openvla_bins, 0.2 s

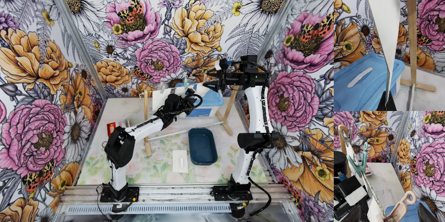R 195 -159 697, -93 -9 35, 24 -88 42, 69. L 161 -63 810, 80 -39 45, 58 69 -43, 1. Camera 882, 0 -65 -76

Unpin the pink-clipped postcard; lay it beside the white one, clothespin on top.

128 128 128 128 128 128 186 128 128 128 128 128 128 0
